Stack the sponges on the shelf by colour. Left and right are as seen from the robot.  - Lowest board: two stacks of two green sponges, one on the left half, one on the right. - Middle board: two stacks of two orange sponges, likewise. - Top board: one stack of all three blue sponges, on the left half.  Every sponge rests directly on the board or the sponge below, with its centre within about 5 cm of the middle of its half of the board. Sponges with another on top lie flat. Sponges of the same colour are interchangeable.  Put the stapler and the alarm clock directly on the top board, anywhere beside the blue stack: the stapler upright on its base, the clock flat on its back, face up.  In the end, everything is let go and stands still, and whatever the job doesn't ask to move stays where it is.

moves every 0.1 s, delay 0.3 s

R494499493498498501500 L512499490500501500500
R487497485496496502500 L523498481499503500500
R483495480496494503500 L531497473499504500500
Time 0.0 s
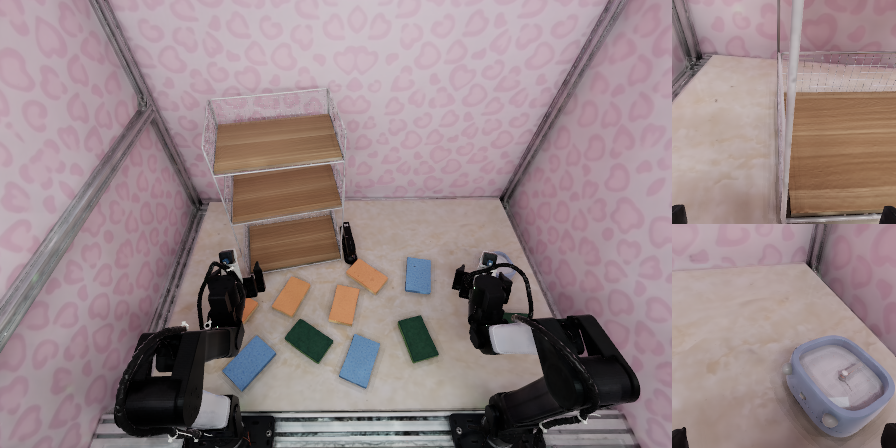C550 R603697372538529588592485465093 L430695379487528595599497514093

R479495477496493504500 L531494471500503500500
R479501475494493504500 L527498471499501500500
R478506473491492504500 L526504469497500500500
R484508479492494504500 L515505477496499500500
R484508479492494504500 L514506476496499500500
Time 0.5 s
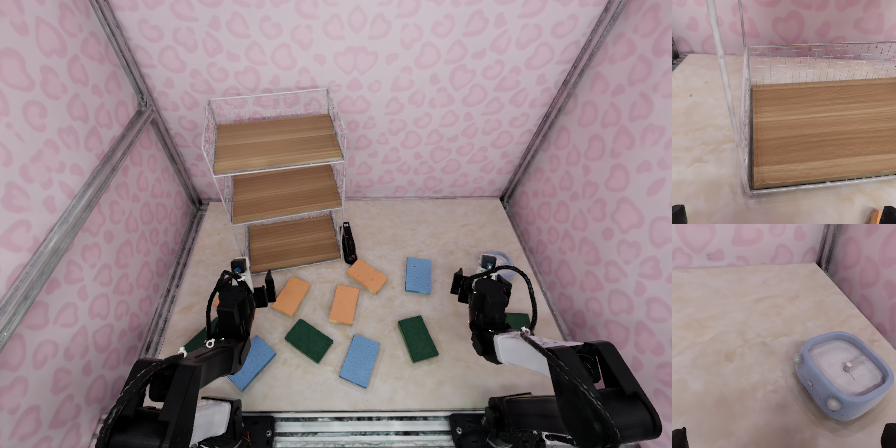C550 R598694367533531589594485470093 L441694371495527596600497506093

R483511476491494504500 L516507474496499500500
R479509472491493504500 L524509468496501501500
R485507478493495503500 L515508476496500501500
R486509478492495503500 L511508477496498501500
R486512475490495502500 L513509475495498501500
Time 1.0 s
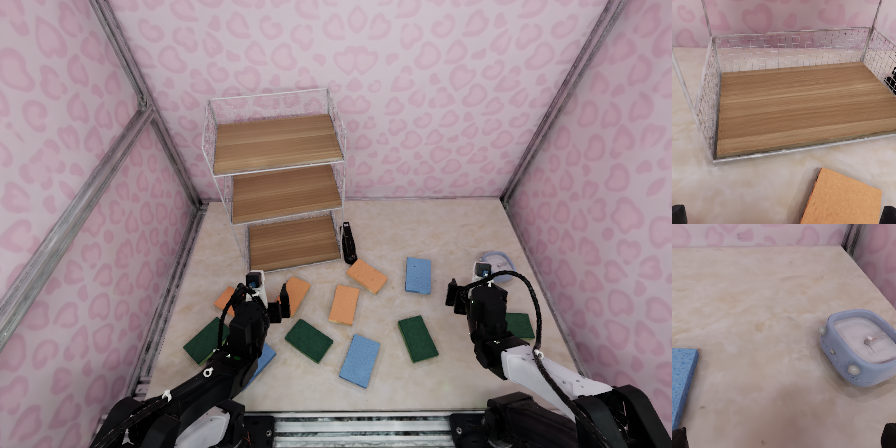C550 R591693359524538589597487480093 L453693361502528596600497499093

R482509472490493503500 L522509468496501502500
R487506478492495502500 L512509476496499502500
R489507478492496502500 L508510477496498503500
R487507477491496502500 L509511475496498503500
R483503474492495502500 L519508469497501502500
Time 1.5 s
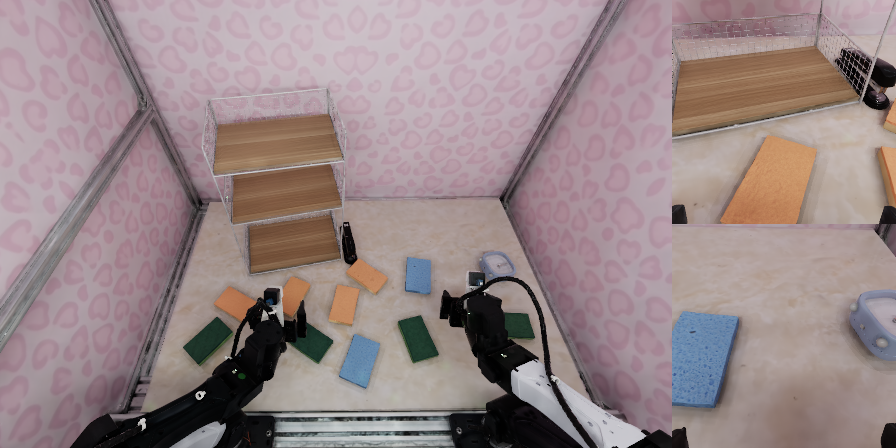C550 R584693352514544589599489490093 L465693350511530595599497489093

R488499481494497502500 L511505478
R490497481494498502500 L508503480499497501500
R490497481494498502500 L511499480500497500500
R485496477493497502500 L521498474500500500500
R490495483495499502500 L514497482
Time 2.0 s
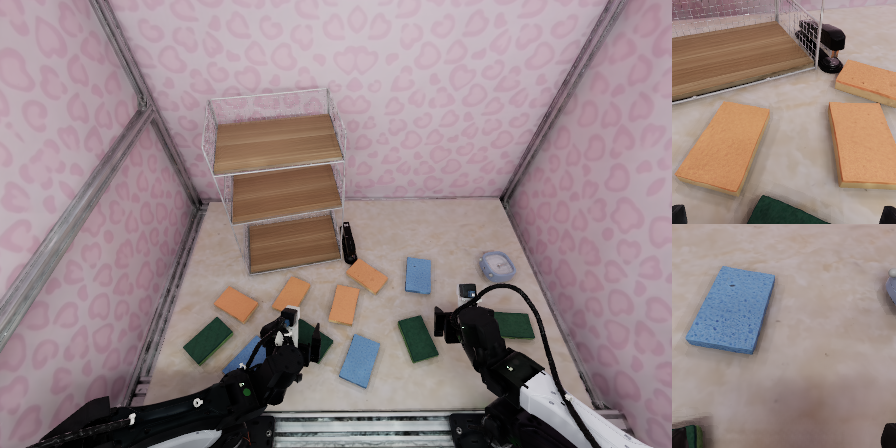C550 R577697343505554584599490501093 L474698338518535592598498482093

R492497483494499501500 L512498484501497500500
R493498481494499501500 L514499482501498500500
R489498478494498501500 L522499475501501500500
R492496483496499501500 L516497482
R494498484495500501500 L514499484502498500500
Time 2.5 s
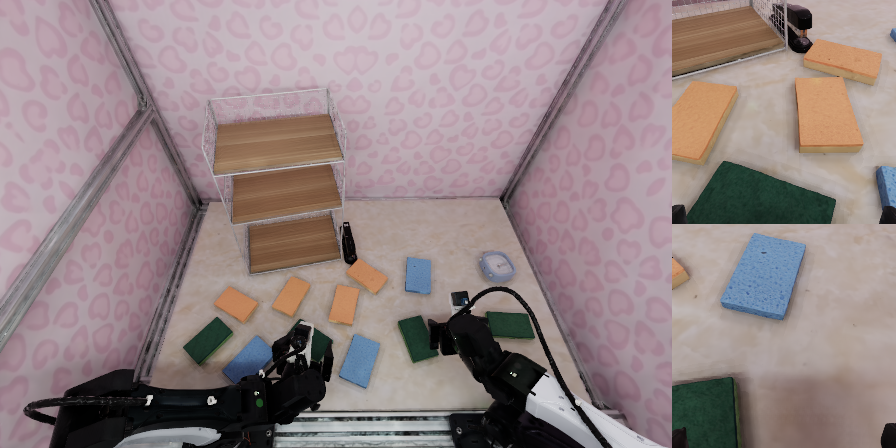C550 R571698336498561579599491509093 L483700328524537590597499475093

R494500484494500501500 L515501482502498500500
R489502481493498501500 L522503477502500500500
R492499486495500501500 L516501483
R495502489495501500500 L513502488503498499500
R497502492496501500500 L512504490504499500500
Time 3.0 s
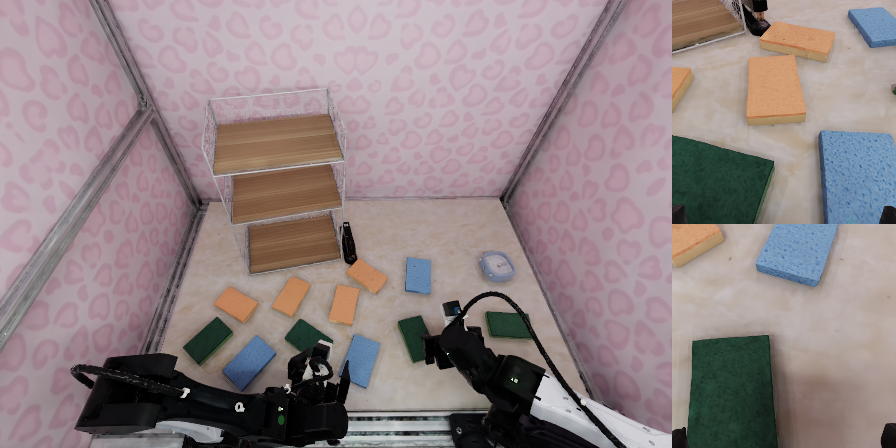C550 R565699329491567574598494518093 L494703318530540587594500467093

R496502493497500500500 L514506489504500501500
R495502494497500501500 L515503490504500500500
R496501494497500501500 L513499493504499499500
R497503496497500501500 L510499498505498499500
R498504497497499501500 L506501501505498499500
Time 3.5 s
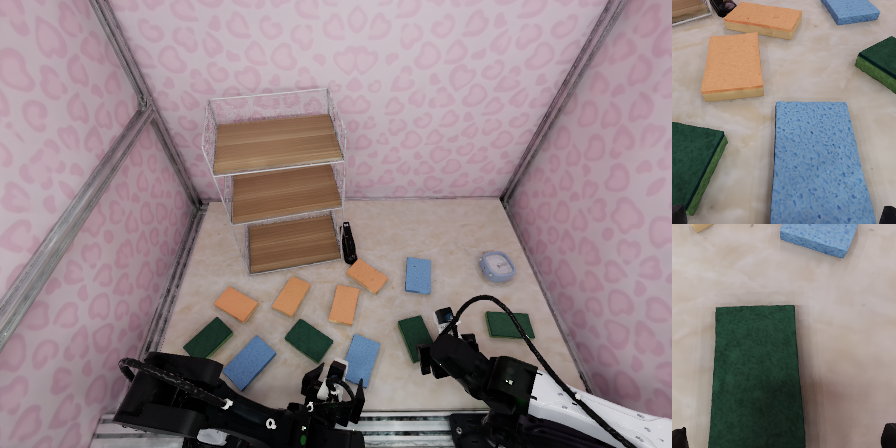C550 R562702324489572569597495522093 L501708310533541585593500463093

R498505497497499500500 L504502503505498500500
R498505497497499500500 L503501503505498500500
R498506498497498500500 L502501504505498501500
R498507499497498501500 L502502504505498501500
R498506499 L502501505505498502500
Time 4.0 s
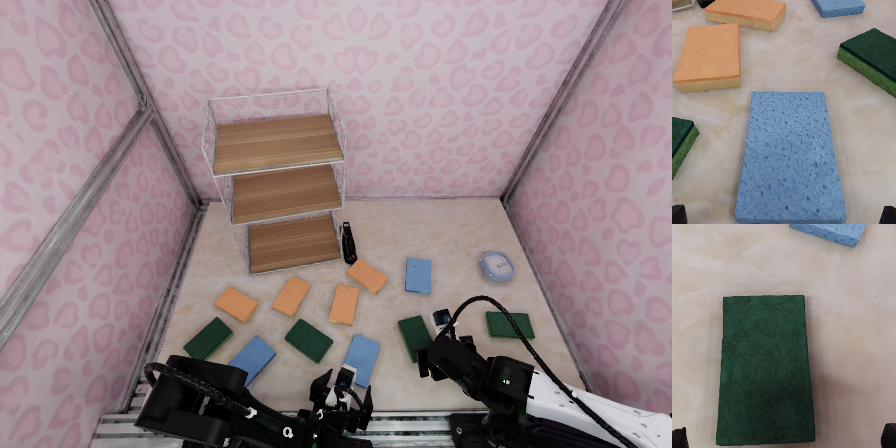C550 R561704323488574566597495523093 L506711308535541584593498463093

R499506499 L500499504505498502500
R499504499 L499496504505498502500
R500503499 L498495504505498503500
R500503499 L497495504505498503500
R501503499 L497495504505498503500
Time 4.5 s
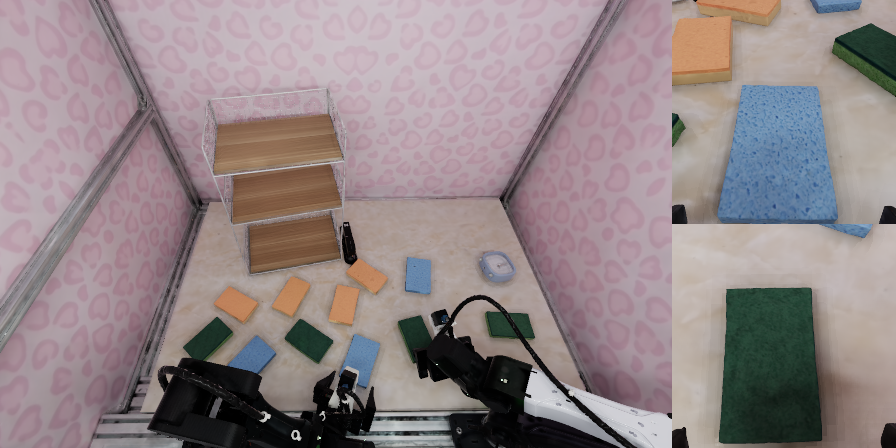C550 R560705323486575564597497525093 L507713308536541584593496462093

R501502499 L496496504505499503500
L496498503504499503500
L497499502502500503500
L498500501
L499500501
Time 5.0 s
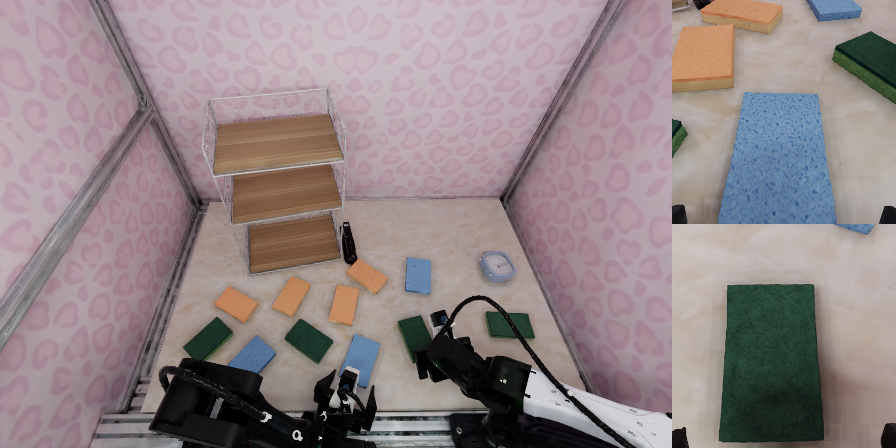C550 R560706323486576564597497525093 L507712308535538586593497463093

L500500500
hold
hold
R495510501 L503510507
R491519501500499500500 L506520513
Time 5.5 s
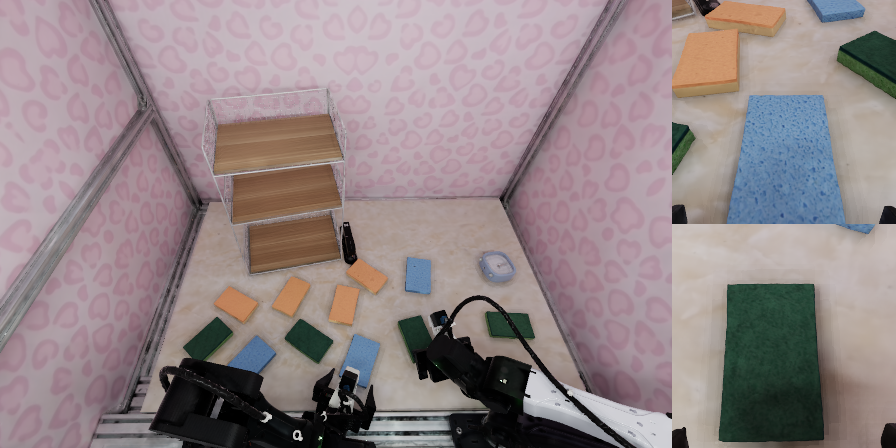C550 R560706323486576564597497525093 L507712309534537586593501463093

R491523502 L506527513
R492520504 L506530508498502498500
R490512506503501505500 L509523502497504496500
R489507507504501506500 L510518500497504495500
R490505506503500505500 L508511498496503495500
R492504505503500504500 L507507497496503496500
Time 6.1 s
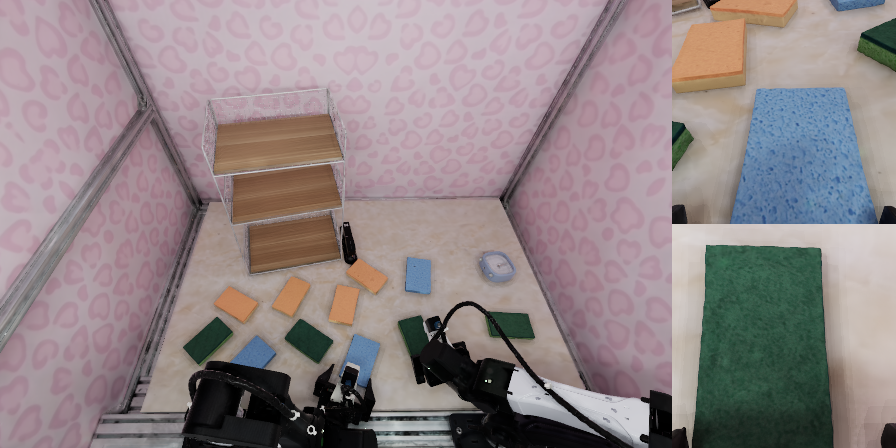C550 R560715322489578561596493526093 L506719314530536588594505466093

R493504505502500503500 L504505497496503497500
R495505504502500503500 L503506497497503498500
R496505503 L502506497497502499500
R496504503 L501507497497502500500
R497504501 L500506497497502500460
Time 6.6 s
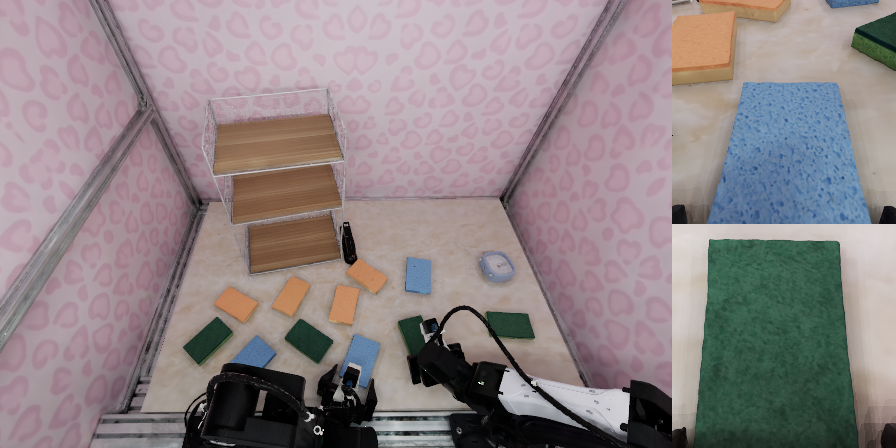C550 R559719323487577563597495526093 L509721314532535588594501465093

R499503500 L499504498497501500460
R501503499 L499502498498501500460
R501503498 L500501499499501500460
R501503498 L500499499499501500460
R502503498 L500496499499501500460
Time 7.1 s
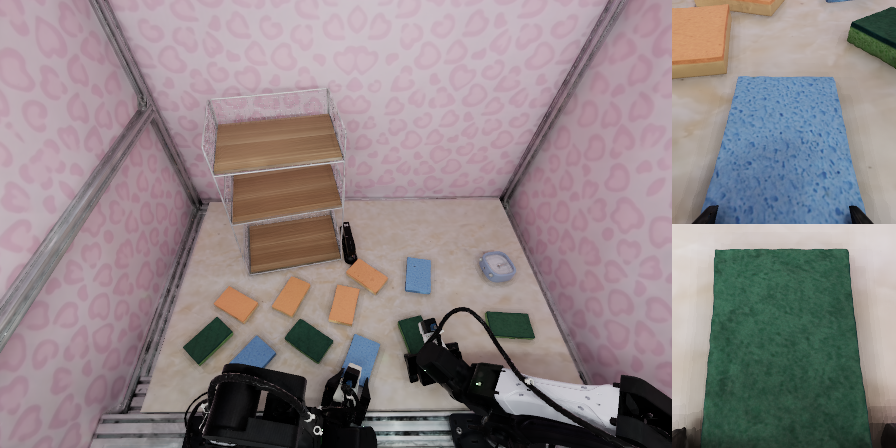C550 R557720325485575565597497525093 L509722314534537587593500464060

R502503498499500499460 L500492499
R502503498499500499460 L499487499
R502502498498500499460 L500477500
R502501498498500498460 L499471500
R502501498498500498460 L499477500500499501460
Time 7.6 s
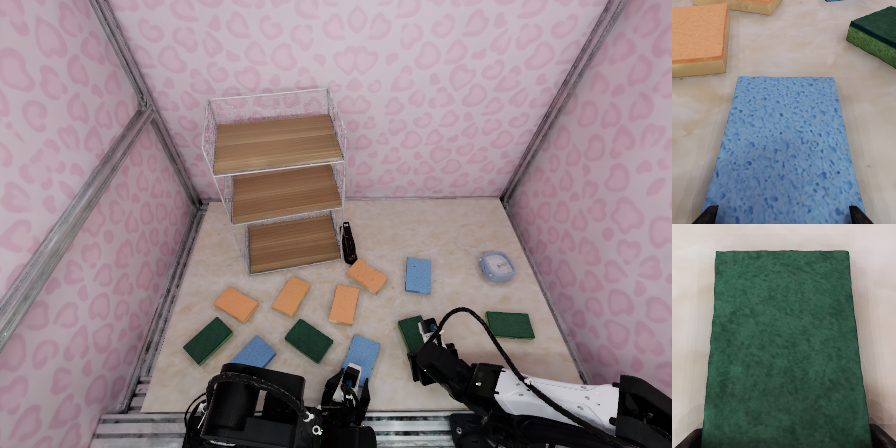C550 R557720325485574565597497526066 L509722313534537586593499463060

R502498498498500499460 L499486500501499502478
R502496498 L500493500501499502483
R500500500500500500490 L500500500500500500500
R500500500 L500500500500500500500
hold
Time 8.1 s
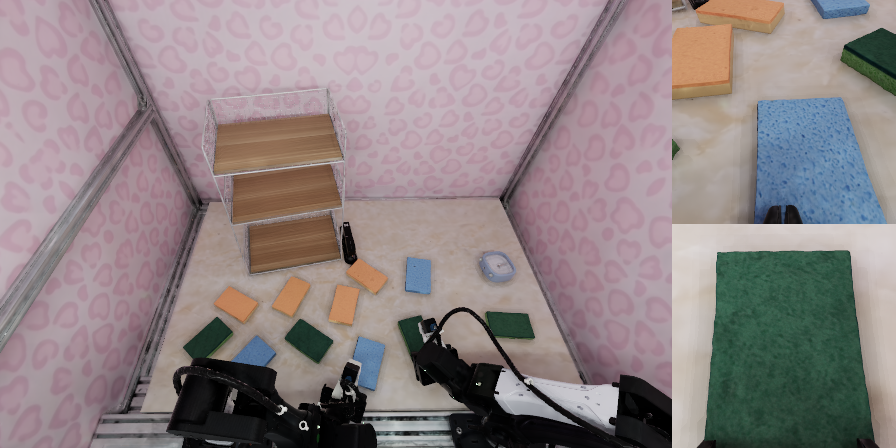C550 R557720325485575565597497526057 L508715313535538586593500463002

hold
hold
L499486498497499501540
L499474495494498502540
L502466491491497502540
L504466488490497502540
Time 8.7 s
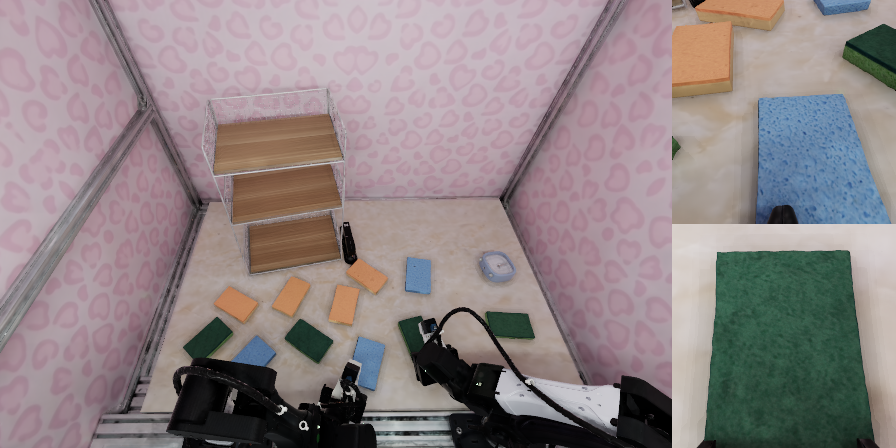C550 R557720325485575565597497526057 L508716313534539585593501462007

L501484486489496506540
L497499486490497509529
L497504487491497508514
L496507491493497506506
L497508495494497504500
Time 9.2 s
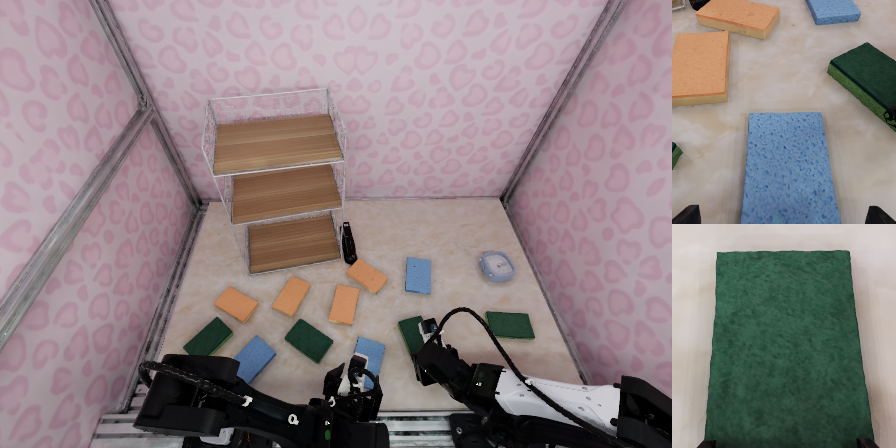C550 R557720325485575565597497526057 L511705310532548582594497466083

L500507497495498502500
L503506498496498501500
L505505498496498501500
L505501499497498500500
L504498500
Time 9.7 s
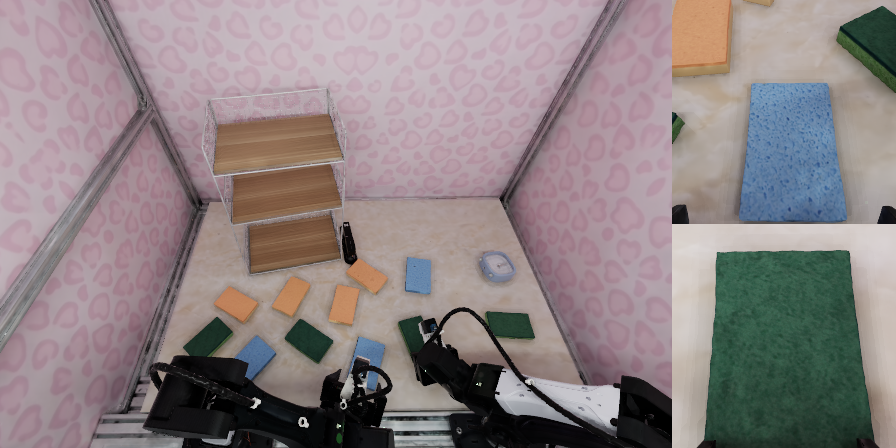C550 R557720325485575565597497526057 L510709307526556579595501468092

L502496500
L502495500
L502495500
L502495501
L502495501
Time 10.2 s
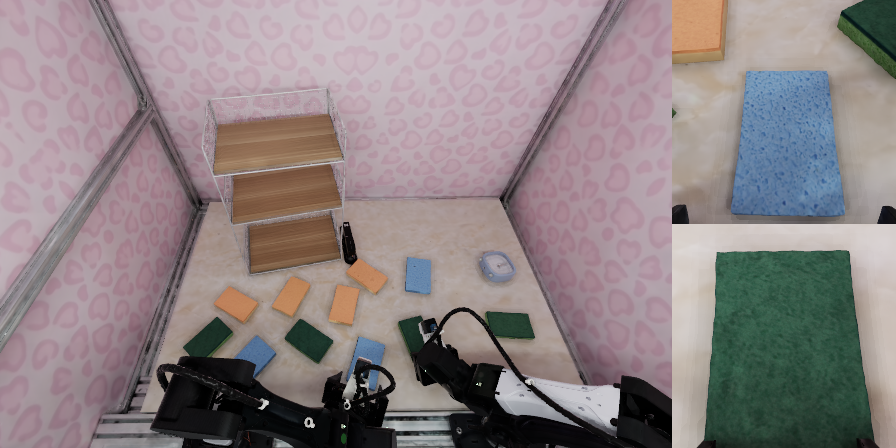C550 R557720325485575565597497526057 L511711307525559577595501469092

L501497501
hold
hold
hold
hold
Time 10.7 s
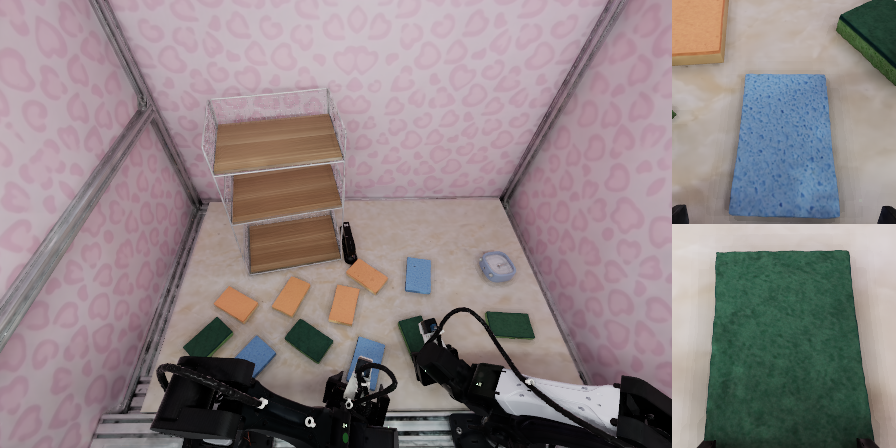C550 R557720325485575565597498526057 L512710307524559577595500470092

hold
L502511507
L504523514501501499500
L504532514
L502537509500503501500
L505529503500504500500
L507523501500504499500
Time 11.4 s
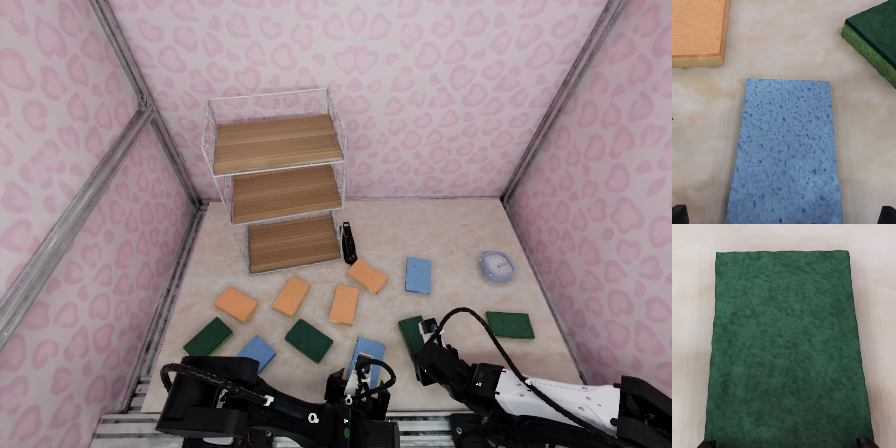C550 R557720325485575565597498526057 L512713310523558578596500472092

L505514500500503499500
L502509500
L499505499
L497505500
L496506499
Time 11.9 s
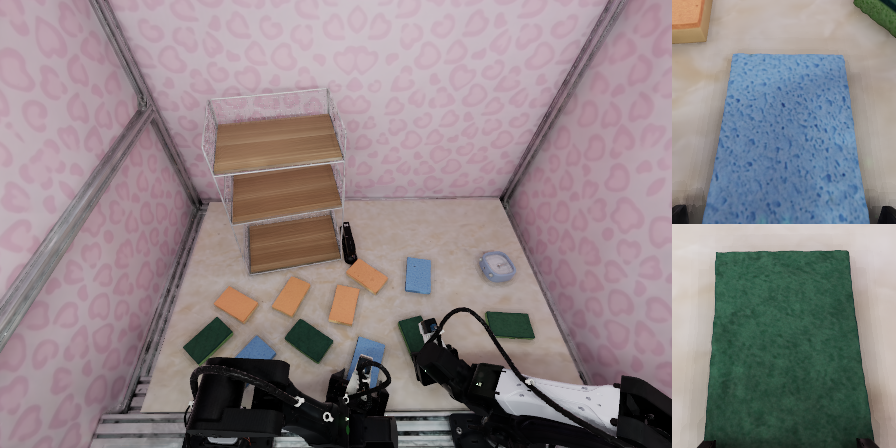C550 R557720325485575565597498526057 L513722312524558578596500471092

L496506499
L496505499500501502460
L497503499500501501460
L498502499500501501460
L499501499499501501460
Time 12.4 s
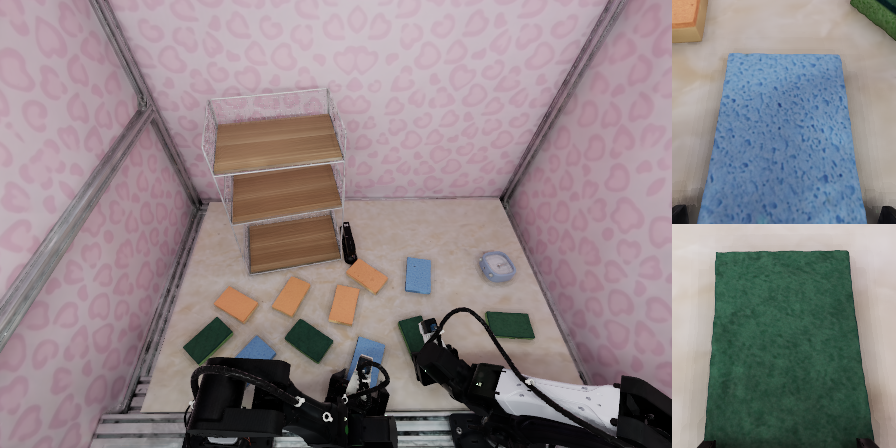C550 R557720325485574565597497525057 L513723312525558577595500470083

L499499499499500501460
L498496499499500500460
L499491499
L499486499
L499476499
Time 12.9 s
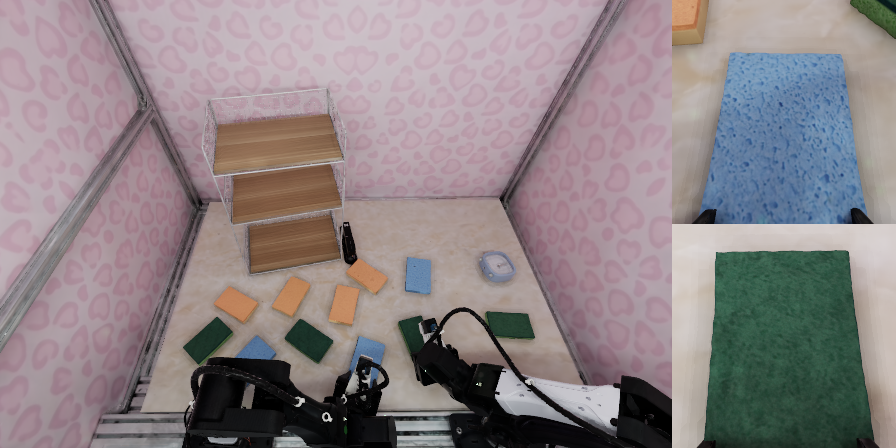C550 R557720325485574565597497525057 L513723312525558578595500469060

L501467499
L503470500
L505477500
L503486500
L503489500
L505488500
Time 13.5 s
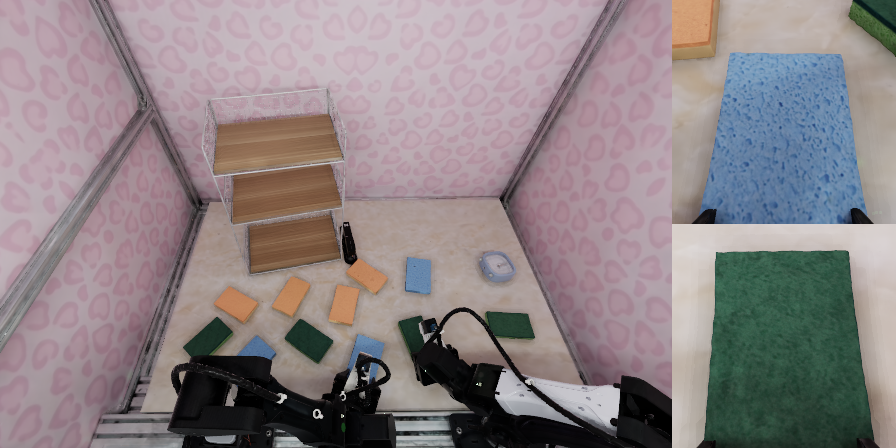C550 R557720325485574565597497525057 L512718311525559577595501468060

L506488500500499497490
L506488500500499496490
L504490501500499497490
L501495501
hold
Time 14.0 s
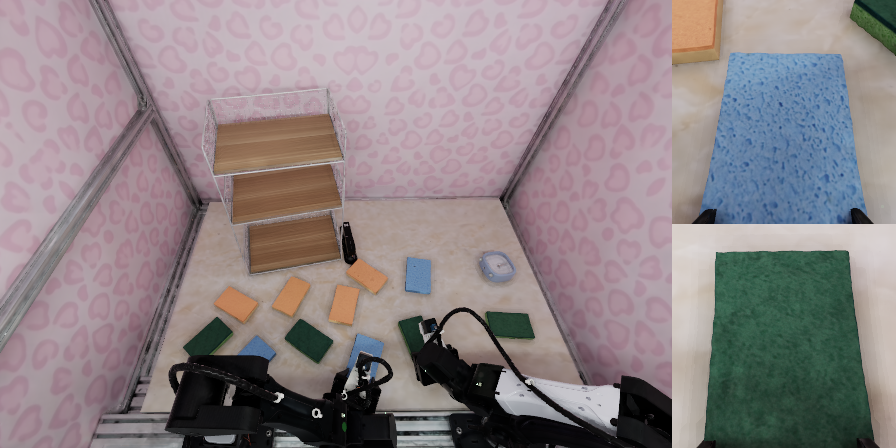C550 R557720325485574565597497525057 L512716311524560577595503468060

hold
hold
hold
hold
L495488507502498499490
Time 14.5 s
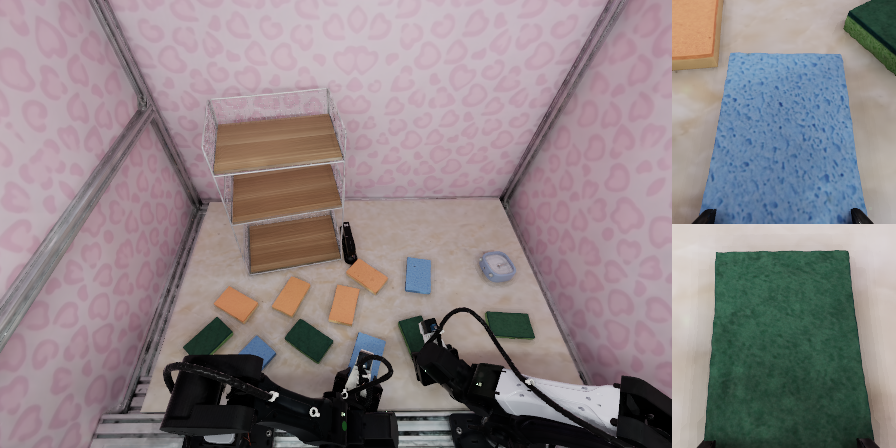C550 R557720325485574565597497525057 L512714311525559577595501469060

L489475513502496499490
L484464519503495499490
L481459521504495500490
L479461520505495502490
L476464520505495505490
L480473516505497505490
L480471517506497505490
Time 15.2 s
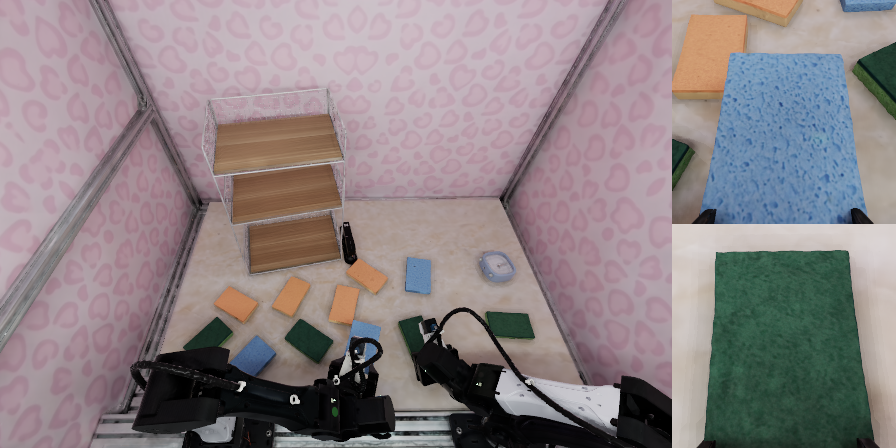C550 R557720325485574565597497525057 L510704316524558578597495475060

L479469517506497505490
L478463519506496505490
L482468516506496504490
L482468515506496505490
L480469516506496506490
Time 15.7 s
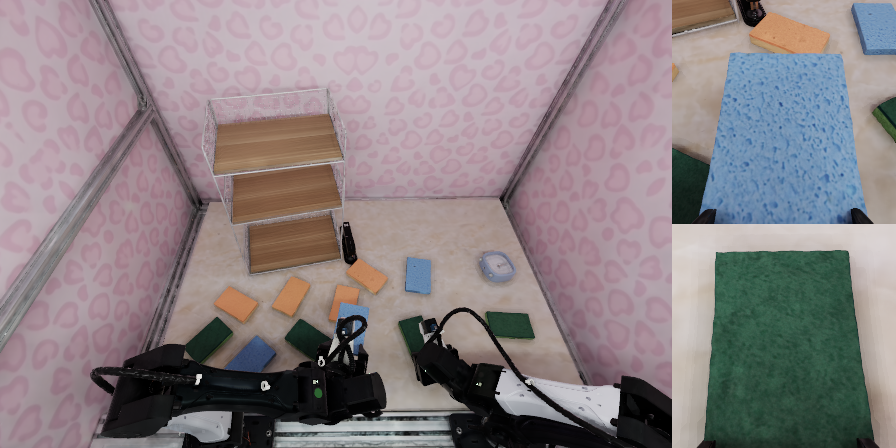C550 R557720325485574565597497525057 L503691323519555581598495480060

L478463518506495505490
L482468515506496504490
R487487510 L478459518507496504490
R474473519499500500490 L473452523508495505490
R462466521498500500490 L471448525508494505490
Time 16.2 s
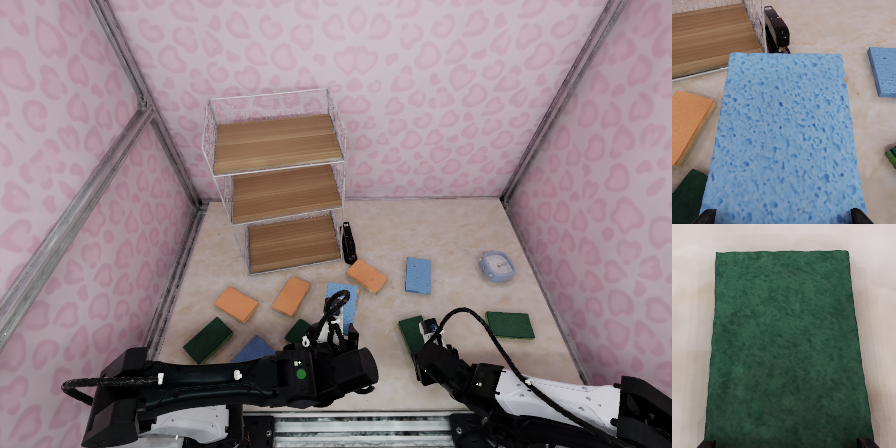C550 R557720325485574565597497525057 L497678329514551585599495486060

R454463520498499502490 L474450522508494504490
R455469514498499502490 L478459518506496506490
R467479507497499502490 L484473514504497507490
R466484504496499501490 L483473515504497506490
R463485503496500501490 L483470516504497505490
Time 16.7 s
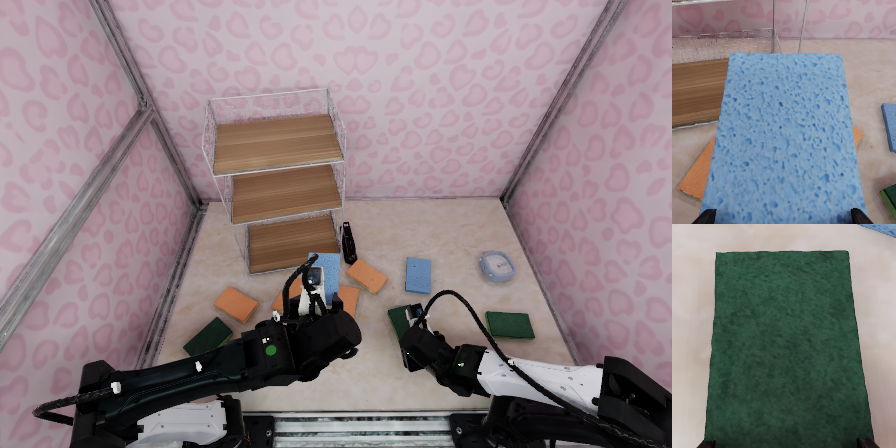C550 R548712331488577563597495525057 L488659338508544589600494494060

R454483503495500502490 L480463519505496504490
R460484503496500503490 L486469515504498503490
R462487504497501503490 L487470515504499503490
R461490505497502502490 L486472517503499503490
R454492506496501501490 L485467521503499503490
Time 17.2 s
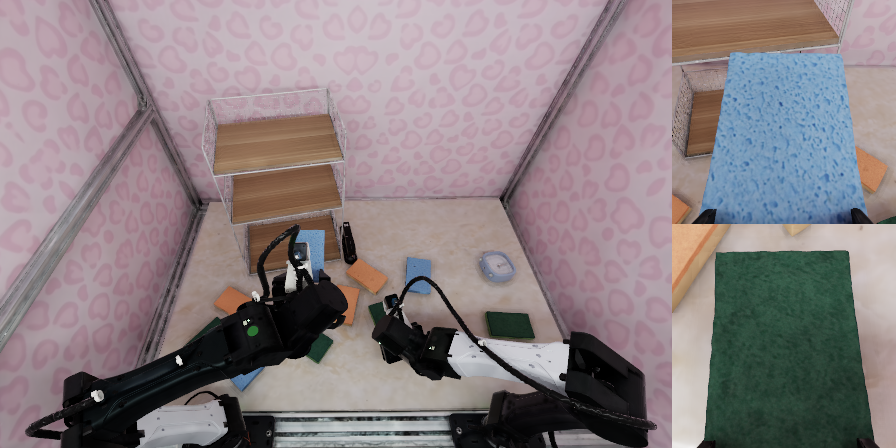C550 R533707333488581557596495527057 L480645346499539592600497502060

R461491505497501502490 L491472517
R463492510499502503490 L493475519501501502490
R464494514499502503490 L493478522500501503490
R458495519500502503490 L490474527501500503490
R464495517500501503490 L494479521
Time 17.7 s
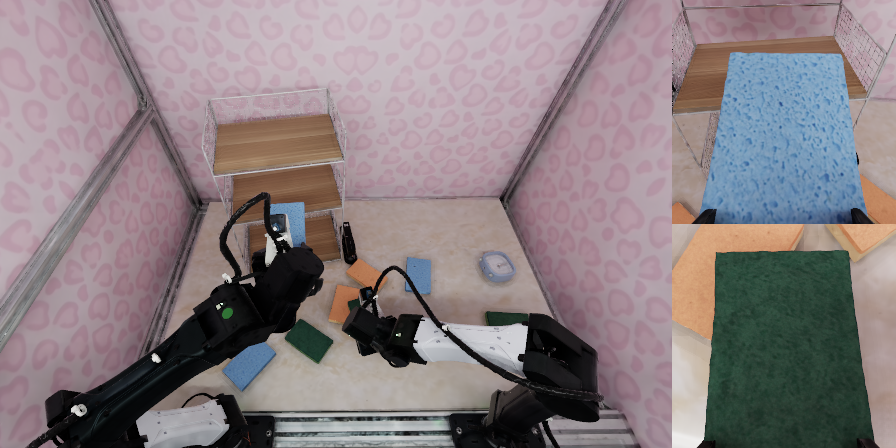C550 R521705335490583554596494527057 L472634351493535593600497508060

R467495521501502503490 L495479522501503502490
R469495526502502503490 L494478526500503501490
R464496532503502504490 L490474532500501501490
R472497528503501503490 L495480526
R475496531504501503490 L496484527500504501490
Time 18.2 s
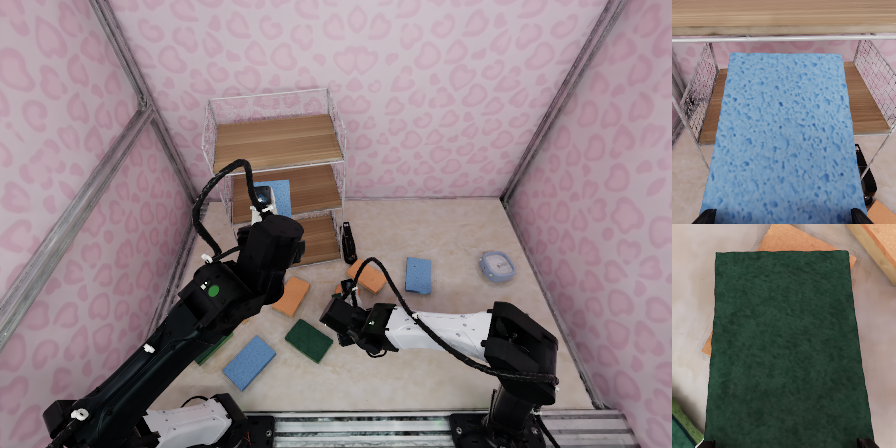C550 R509706341490584554596495526057 L465625360488534593599499514060

R474495535505500503490 L494485530499504502490
R470495542506500504490 L489481537499502501490
R475495536506500503490 L495484530500503501490
R477495537507500503490 L495488530499504501490
R476493540508500504490 L493490533498504501490
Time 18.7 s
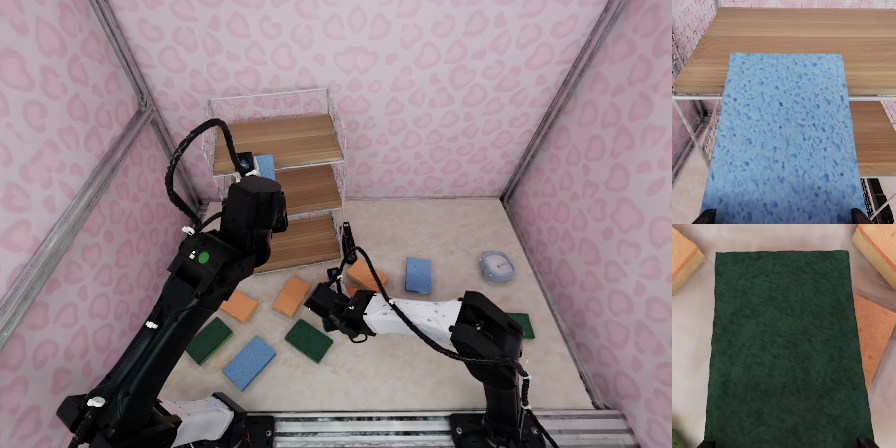C550 R501708351491583555597495523057 L458616371483535592598499519060

R473492547509500504490 L488487540
R478492542508501504490 L494491534499503500490
R480493543509501504490 L496496532498504500490
R480493545510501504490 L496497532498505500490
R477492552511501504490 L491497537499503500490
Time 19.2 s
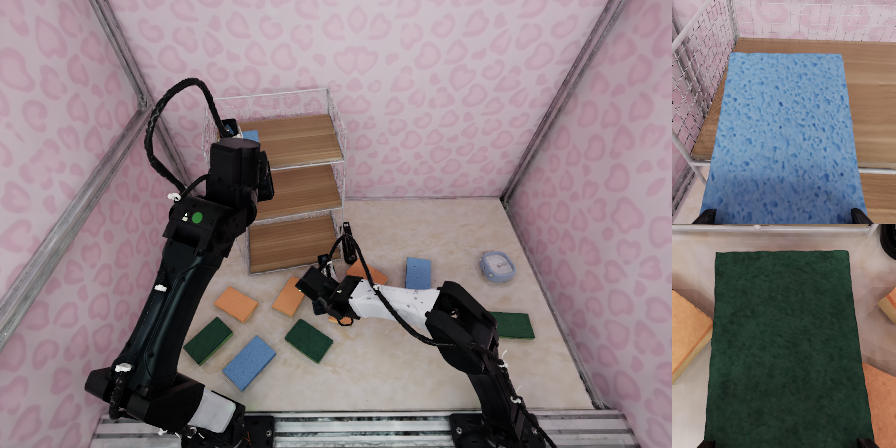C550 R494710364491581558597495522057 L450611383479536591597499523060

R481492543510501504490 L495499529499504500490
R484491544510501504490 L500503526499504501490
R484491545511501503490 L501504524499505501490
R480490553512501504490 L498503526501504500490
R485491543510501503490 L499502522501503500490
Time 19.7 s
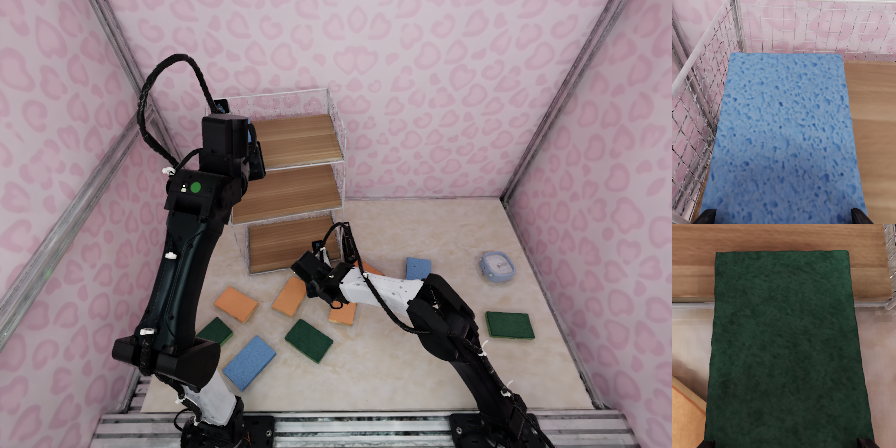C550 R490712377491578562598495520057 L445610394478540589597499524060

R488493543510501503490 L501506521501503500490
R488493544511501503490 L504506521502504500490
R486491541511501504490 L503505519503504500490
R489493540510501503490 L502508521503504500490
R491493536509501503490 L503511523504504501490
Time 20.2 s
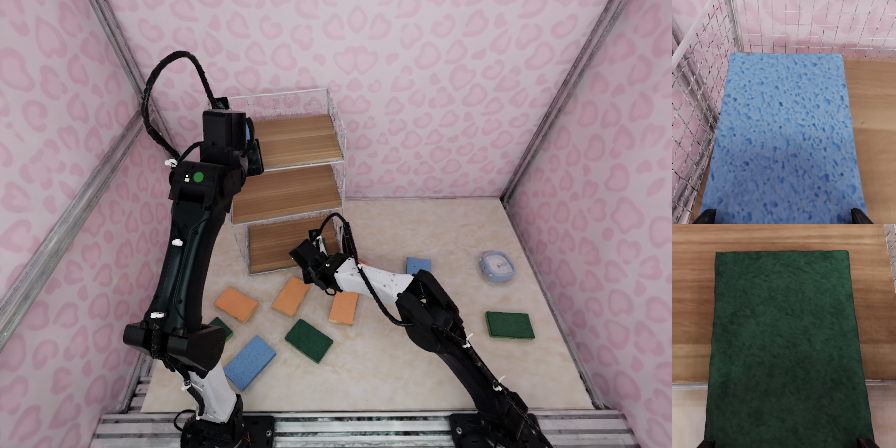C550 R486713391490573567598495519057 L443613399478543588597500524060

R491491532509501503490 L504507521505504500490
R494494527508501502490 L505500517506503500490
R495497523507501502490 L505493511506503500490
R495498521507501502490 L504493509505503500490
R496496517506501502490 L504493508505503500490
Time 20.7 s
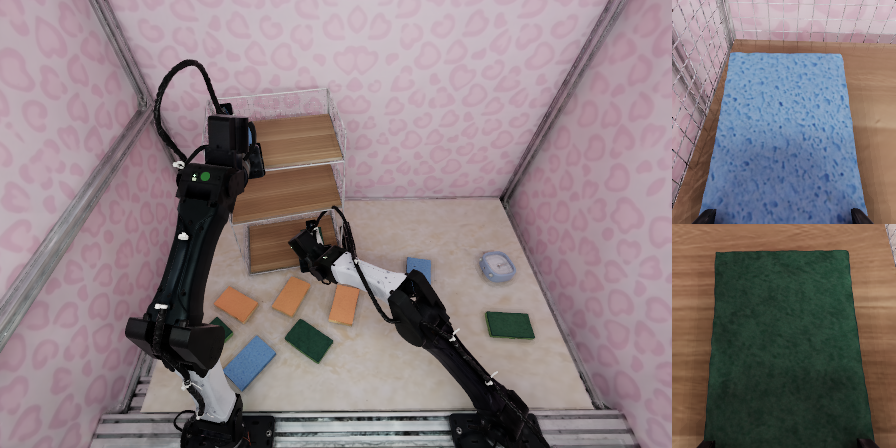C550 R484714402489569572598496518057 L443619403478544587597500524060

R496495517506501502490 L504493508505503500490
R496498517506501502490 L504493508505503500490
R497500517505501502490 L504493507504503500490
R498502516505501502490 L503494505503502500490
R498503515504501501490 L501495504
